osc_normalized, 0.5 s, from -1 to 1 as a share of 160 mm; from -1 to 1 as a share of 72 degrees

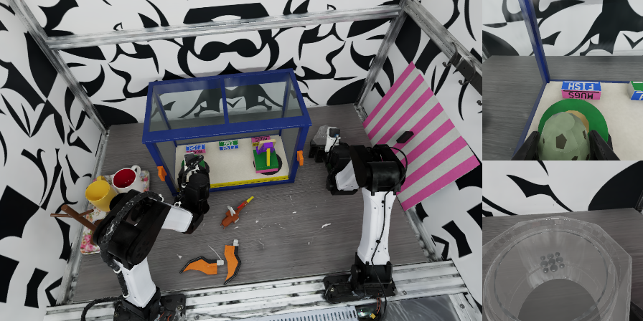R 531 -348 28, 96 -7 -26, -8 -100 0, 95. L 425 175 101, 95 18 -26, 16 -98 -10, 43. Camera -93 30 889, 56 -4 -83, -10 -99 -3

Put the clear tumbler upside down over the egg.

[0.001, 0.005, 0.000, 0.000, 0.000, 0.001, -0.99, -0.005, -0.001, -0.012, 0.001, 0.004, 0.001, 1.00]
